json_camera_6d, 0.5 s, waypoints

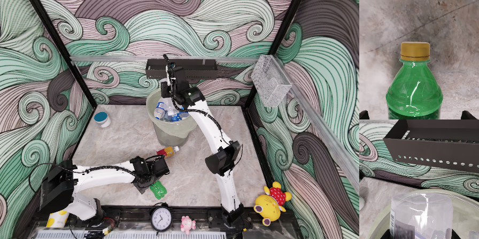R -61 -161 787, -38 -34 86, 93 -15 34, 50. L -144 303 807, -2 42 91, 74 -60 30, 90. Camera 879, 0 -64 -76
{"right": {"position": [-0.061, -0.161, 0.787], "rotation": [-0.017, -0.929, -0.370, 0.927, -0.154, 0.343], "gripper": 0.050}, "left": {"position": [-0.144, 0.303, 0.807], "rotation": [-0.674, -0.675, 0.300, 0.738, -0.604, 0.301], "gripper": 0.090}}

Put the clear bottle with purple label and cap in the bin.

{"right": {"position": [-0.055, -0.127, 0.843], "rotation": [0.138, -0.973, -0.185, 0.958, 0.084, 0.275], "gripper": 0.043}, "left": {"position": [-0.147, 0.313, 0.827], "rotation": [-0.666, -0.681, 0.304, 0.745, -0.596, 0.298], "gripper": 0.091}}
